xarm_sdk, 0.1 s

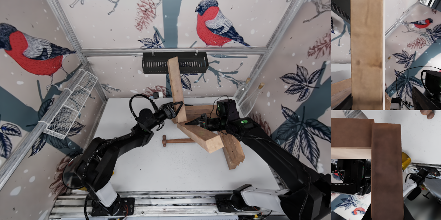R 275 -67 277, 14 91 -38, -69 -18 -70, 30. L 398 -26 309, 52 -83 22, -67 -24 70, 76. Camera -51 48 798, 64 -1 -77, -3 -100 -1
right.set_servo_cartesian([275.4, -67.5, 276.8, -118.6, 37.0, -27.2])
right.set_gripper_position(267)
left.set_servo_cartesian([397.8, -26.3, 308.7, 72.7, -42.6, 44.1])
left.set_gripper_position(687)

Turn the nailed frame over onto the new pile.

right.set_servo_cartesian([275.2, -69.2, 287.1, -117.1, 36.5, -26.2])
right.set_gripper_position(0)
left.set_servo_cartesian([395.8, -28.1, 306.2, 73.0, -43.8, 43.8])
left.set_gripper_position(850)
